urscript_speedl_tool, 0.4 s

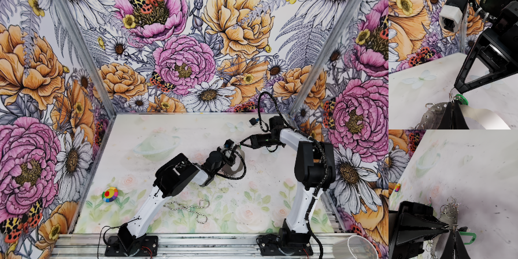R 248 784 575, -81 54 23, 56 61 56, 2. L 209 798 560, 71 2 71, 71 0 -71, 3. Camera 886, 0 76 65, 100 0 0

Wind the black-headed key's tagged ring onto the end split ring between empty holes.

speedl(in_tool([-0.002, 0.007, 0.002, 0.21, 0.09, 0.33]), a=5) # right
rq_move(255) # right
speedl(in_tool([0.000, 0.000, 0.000, 0.00, 0.00, 0.00]), a=5) # left
rq_move(252) # left
